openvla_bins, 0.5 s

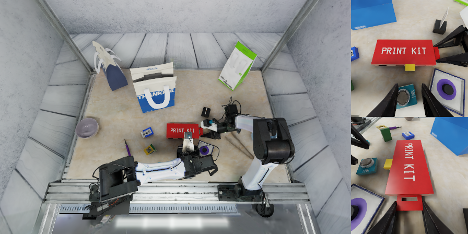R 150 81 887, -82 23 52, 1 -90 43, 46. L 57 147 800, 0 -33 94, 100 0 0, 43. Camera 850, 0 -43 -90

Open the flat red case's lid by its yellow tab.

128 128 128 128 128 128 0 128 129 135 128 128 128 116
